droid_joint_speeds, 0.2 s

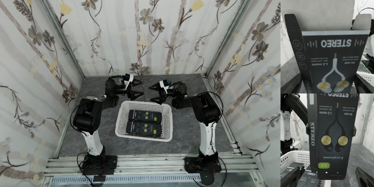R joints 18 123 64 81 -76 24, 372 -4 204, -10 99 8, 99 11 -2, 94. L joints -11 105 57 66 72 -20, 372 60 261, 7 -100 7, -100 -6 5, 89. Camera -155 44 883, 61 3 -79, 2 -100 -2

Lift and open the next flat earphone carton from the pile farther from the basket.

[0.00, -0.01, 0.00, -0.01, 0.01, 0.00, 0.00, 0.00, 0.01, 0.00, 0.01, 0.01, 0.00, 0.08]
